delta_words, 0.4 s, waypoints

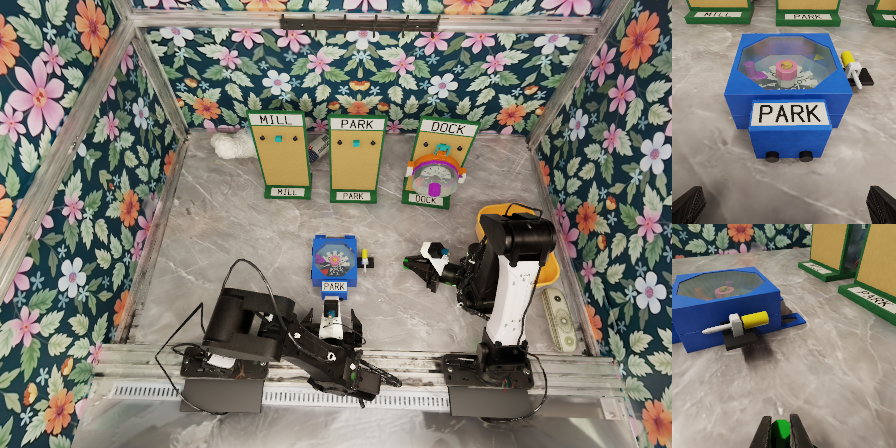R 190 957 449, -89 21 40, 41 0 91, 11. L -11 925 299, 3 41 91, 100 1 -3, 92. Camera 990, 0 86 51, 100 0 0

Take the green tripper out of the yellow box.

R down 3 away 1 tipnear 1 open 21 L right 0 open 1
